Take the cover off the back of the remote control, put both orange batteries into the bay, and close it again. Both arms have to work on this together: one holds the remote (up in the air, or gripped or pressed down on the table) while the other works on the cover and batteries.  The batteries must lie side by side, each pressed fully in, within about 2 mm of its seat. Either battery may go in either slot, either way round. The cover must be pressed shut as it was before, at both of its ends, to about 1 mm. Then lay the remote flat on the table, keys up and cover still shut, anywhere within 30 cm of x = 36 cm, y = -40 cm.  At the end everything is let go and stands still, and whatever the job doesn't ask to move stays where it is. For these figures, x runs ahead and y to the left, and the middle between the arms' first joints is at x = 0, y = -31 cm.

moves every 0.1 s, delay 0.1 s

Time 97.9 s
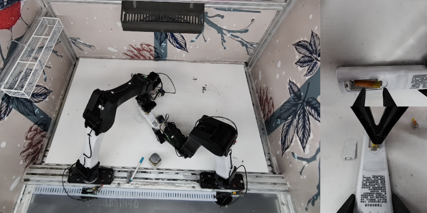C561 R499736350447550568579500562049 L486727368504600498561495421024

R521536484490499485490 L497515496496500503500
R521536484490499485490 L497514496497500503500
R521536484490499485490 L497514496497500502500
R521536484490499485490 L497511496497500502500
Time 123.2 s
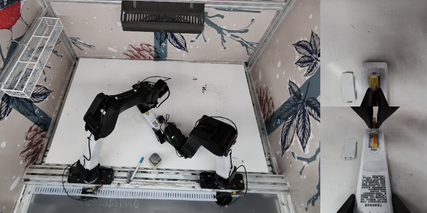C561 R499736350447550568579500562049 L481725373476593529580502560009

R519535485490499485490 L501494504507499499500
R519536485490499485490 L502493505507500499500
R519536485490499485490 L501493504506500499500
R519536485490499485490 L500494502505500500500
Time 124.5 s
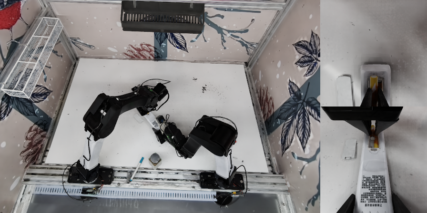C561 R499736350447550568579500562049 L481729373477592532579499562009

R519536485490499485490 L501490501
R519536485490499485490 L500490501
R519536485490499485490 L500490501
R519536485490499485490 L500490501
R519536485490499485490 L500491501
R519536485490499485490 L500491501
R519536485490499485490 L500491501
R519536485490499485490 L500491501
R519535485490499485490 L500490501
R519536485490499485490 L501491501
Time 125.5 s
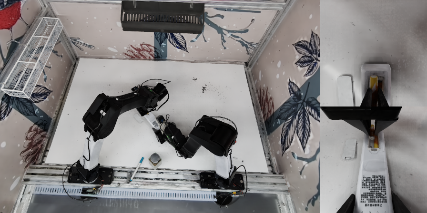C561 R499736350447550568579500562049 L481729372477592532579498562009

R519536485490499485490 L500494501
R519536485490499485490 L500498500
R519536485490499485490
R519536485490499485490
R519536485490499485490 L499502499500500501500
R519536485490499485490 L499504499499500502500
R519536485490499485490 L499505498
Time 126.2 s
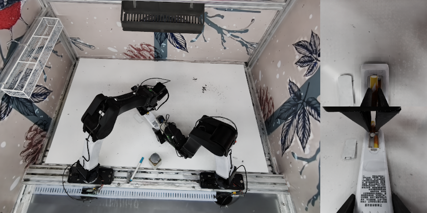C561 R499736350447550568579500562049 L481727373477591534579497562009

R519536485490499485490 L499507498
R519536485490499485490 L499510497498501502500
R519536485490499485490 L499510498498500502500
R520536485490499485490 L499512498497500503500
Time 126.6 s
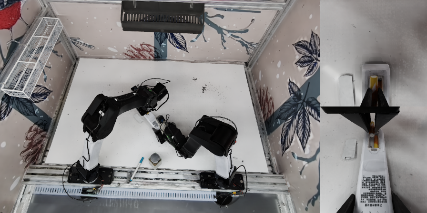C561 R499736350447550568579500562049 L480728372477591534579497562009

R519535485490499485490 L498514498497500503500
R519536485490499485490 L498514498497500503500
R519536485490499485490 L498517497496500504500
R519535485490499485490 L498520496495500504500
R519536485490499485490 L498520496495500504500
R519536485490499485490 L498520496495500504500
R519536485490499485490 L498519496495500504500
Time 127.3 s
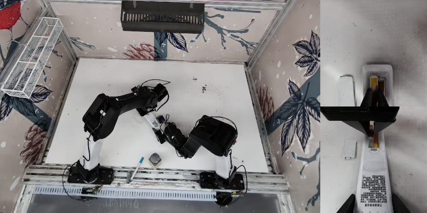C561 R499736350447550568579500562049 L480729372476591532579499562009

R519536485490499485490 L498518496496500504500
R519536485490499485490 L498519496495500504500
R519536485490499485490 L497521496495500504500
R519535485490499485490 L497521496495500504500
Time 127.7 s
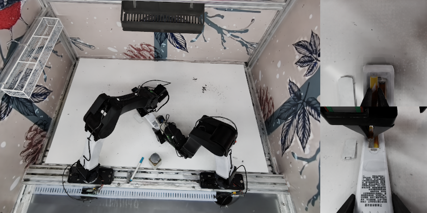C561 R499736350447550568579500562049 L480730372475591532579500561009

R519536485490499485490 L500500500500500500500
R519536485490499485490 L500500500
R519536485490499485490
R519536485490499485490
R519536485490499485490 L502501501500500499490
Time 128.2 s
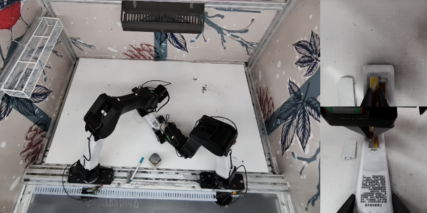C561 R499736350447550568579500562049 L480730372474591533579501561009

R519536485490499485490 L505501503
R519536485490499485490 L503501502500500499514
R519536485490499485490 L501501501500500500509
R519536485490499485490 L501491501500500500507
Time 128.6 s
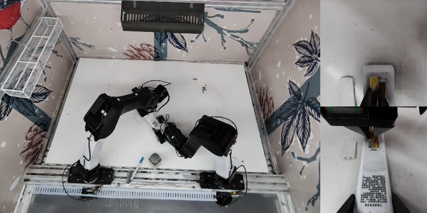C561 R499736350447550568579500562049 L480730372474591533579501561014

R519536485490499485490 L501481501
R519536485490499485490 L500470502493513503500
R519536485490499485490 L502459504487526504500
R519536485490499485490 L502467504480543505500
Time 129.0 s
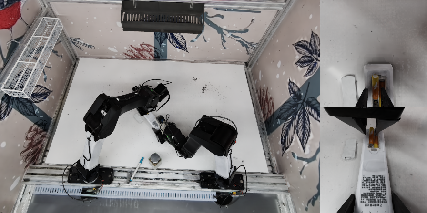C561 R499736350447550568579500562049 L480727372474591532582504557019

R519536485490499485490 L499481501475554507500
R519536485490499485490 L496494498473563507505
R519536485490499485490 L499500497472568506505
R519536485490499485490 L503500499475571502506
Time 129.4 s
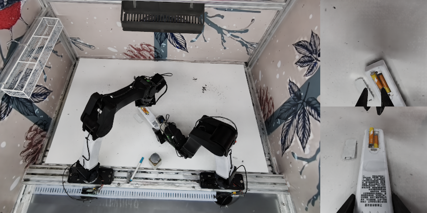C561 R499736350447550568579500562049 L480719375481595525598517511020

R519536485490499485490 L505500501477573499500
R519536485490499485490 L505508501480569497505
R519536485490499485490 L506513501483566496500
R519536485490499485490 L507520500487547496500
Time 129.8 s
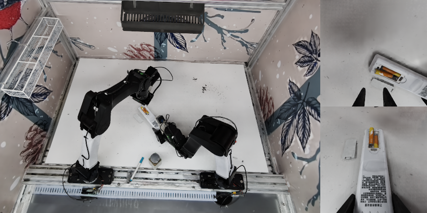C561 R499736350447550568579500562049 L479717376491598517587516454025

R519536485490499485490 L508523499490531497500
R519536485490499485490 L509523500494517497500
R519536485490499485490 L507523500495509497500
R519535485490499485490 L506522500496505497500
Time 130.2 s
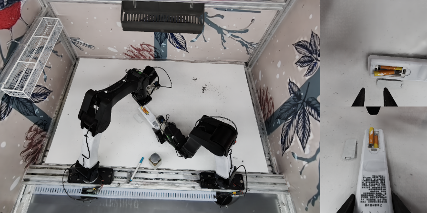C561 R499736350447550568579500562049 L479720376496599510563511423026

R519536485490499485490 L505522499496503498500
R519536485490499485490 L505520499496501498500
R519536485490499485490 L505518500496501498500
R519536485490499485490 L504517499496501498500
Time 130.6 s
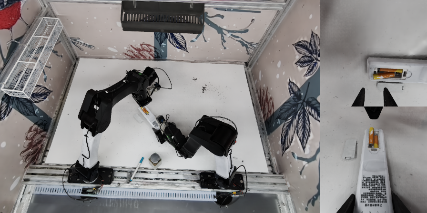C561 R499736350447550568579500562049 L479721376497599511561510422026

R519536485490499485490 L504516499495501498500
R519536485490499485490 L504516498495501498500
R519536485490499485490 L504515499495500498500
R519536485490499485490 L504515499496500498500
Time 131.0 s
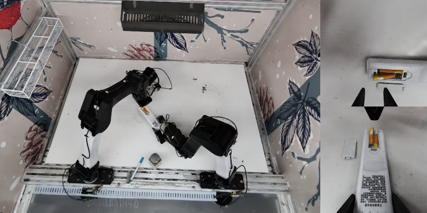C561 R499736350447550568579500562049 L479722376497599511561510421026

R519536485490499485490 L504515499496500498500
R519536485490499485490 L504514499496500498500
R519536485490499485490 L503515499495500498500
R519536485490499485490 L503515498495500499500
R519536485490499485490 L504515498495500499500
R519536485490499485490 L503514499496500498500
R519536485490499485490 L503514499496500498500
R519536485490499485490 L503513499496500498500
R519536485490499485490 L503513499496500498500
R519536485490499485490 L503513499496500498500
R519536485490499485490 L503513499496500498500
R520536485490499485490 L503513499496500498500
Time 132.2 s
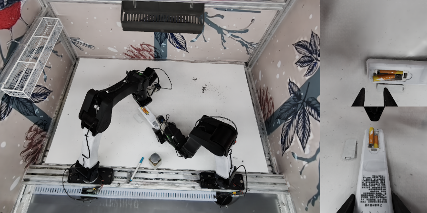C561 R499736350447550568579500562049 L479722376497599510561510421026

R519535485490499485490 L503512499496500499500
R519536485490499485490 L502509499
R519536485490499485490 L502503500
R519536485490499485490 L502499501
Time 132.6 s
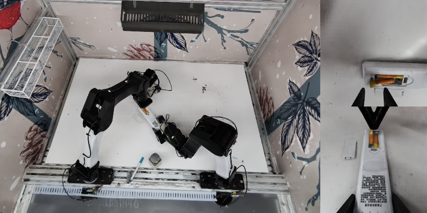C561 R499736350447550568579500562049 L479726375497600506561507421026

R519536485490499485490 L502498502
R519536485490499485490 L502498502
R519536485490499485490 L501501501
R520536485490499485490 L500504501499500500500
R519536485490499485490 L500504501
R519536485490499485490 L499506500
R519536485490499485490 L499508499498500501500
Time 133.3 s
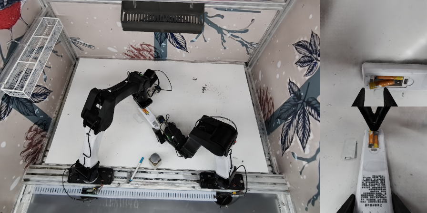C561 R499736350447550568579500562049 L479727375497600506561506421026

R519535485490499485490 L500506499
R520536485490499485490 L499508499
R519536485490499485490 L499509498497500501500
R519536485490499485490 L499507499
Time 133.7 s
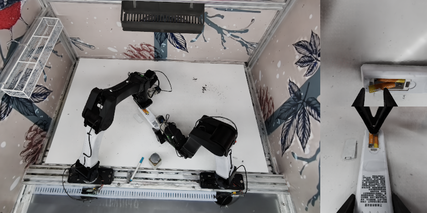C561 R499736350447550568579500562049 L479728375497600505561506421026

R519536485490499485490 L499508498
R519536485490499485490 L499508498498500501500
R519536485490499485490 L500506499
R519536485490499485490 L499509498497500501500
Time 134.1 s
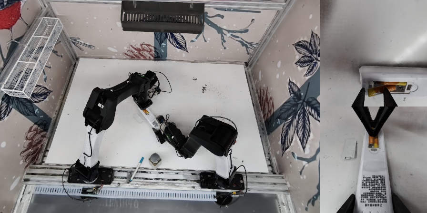C561 R499736350447550568579500562049 L479730375496600503561505421026

R519536485490499485490 L498512497497500502500
R519536485490499485490 L500500500500500500500
R519536485490499485490
R519536485490499485490
R519535485490499485490
R519536485490499485490 L504503492497501500500
R520536485490499485490 L509505484494502499500
R519536485490499485490 L514506476492502498500
R519536485490499485490 L518507470491502496500
R519536485490499485490 L520507465489503496500
R520536485490499485490 L520506464488502495500
R519536485490499485490 L519506463487502495500
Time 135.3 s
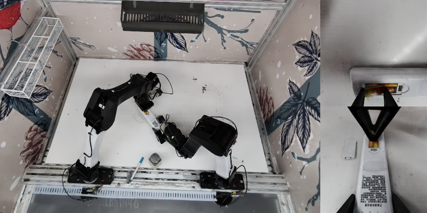C561 R499736350447550568579500562049 L481731372498600502560503420026

R519536485490499485490 L519505463487502495500
R519536485490499485490 L518506462487502495500
R519536485490499485490 L518507462486502495500
R519536485490499485490 L517511461485503496500
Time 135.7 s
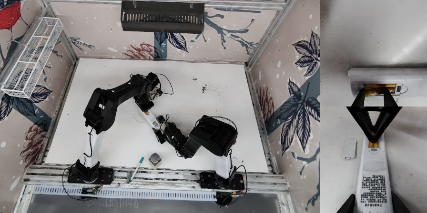C561 R499736350447550568579500562049 L482731372498600502561503420026

R519536485490499485490 L516516459484503497500
R519536485490499485490 L512520461485502498500
R519536485490499485490 L508524464485502500500
R519536485490499485490 L503523473489501502493
